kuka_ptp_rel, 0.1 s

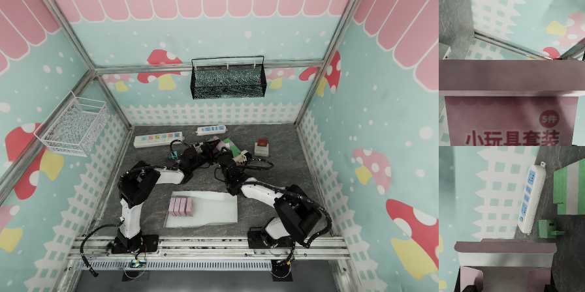R joints 39 80 39 20 32 92, 365 -118 177, 94 10 -32, -29 -20 -94, 44. L joints -41 119 62 56 12 -109, 412 -91 162, 62 -79 -4, 28 18 94, 65. Camera -152 -93 922, 60 0 -80, -3 -100 -2

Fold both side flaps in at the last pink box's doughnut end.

R: PTP_REL {A1 -0.07, A2 -0.42, A3 -0.05, A4 -0.32, A5 -0.19, A6 0.15}
R: GRIP(43.8)
L: PTP_REL {A1 0.09, A2 0.05, A3 -0.06, A4 0.18, A5 -0.08, A6 -0.08}
L: GRIP(60.3)
